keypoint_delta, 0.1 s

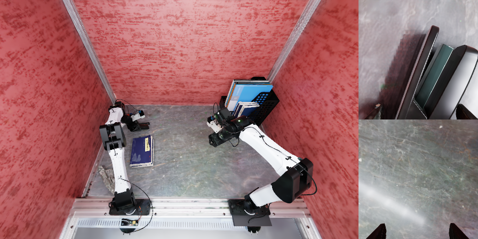R 204 688 413, -16 95 27, 86 0 51, 60. L -296 867 636, 45 87 18, 46 -5 -88, 71. Camera 883, 1 78 63, 100 -1 0

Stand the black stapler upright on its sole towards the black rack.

R500500500504500502496500498 L500497500501503506498494515
